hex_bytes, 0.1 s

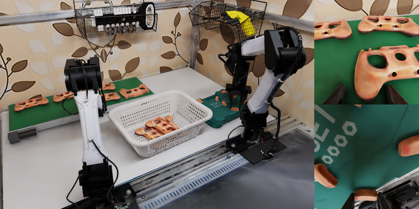R 334 559 897, -4 99 -15, 96 0 -28, 30. L -295 582 954, -27 44 86, 95 0 30, 55. Camera 634, 0 52 85, 100 1 0

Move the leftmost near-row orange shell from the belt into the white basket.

800800800800800800FFF7FB804800800800800640
